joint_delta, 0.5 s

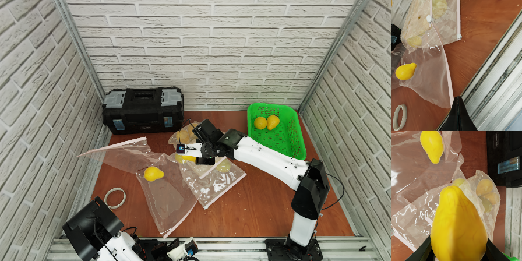R joints 50 107 97 -48 4 -45, 316 51 186, 39 36 -85, 91 -2 41, 53. L joints -130 83 35 -66 -48 -79, 17 134 72, 74 -27 -62, -64 -55 -53, 0. Camera -127 67 883, 63 -1 -78, -1 -100 0

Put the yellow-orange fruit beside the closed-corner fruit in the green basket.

R394429408533497463495
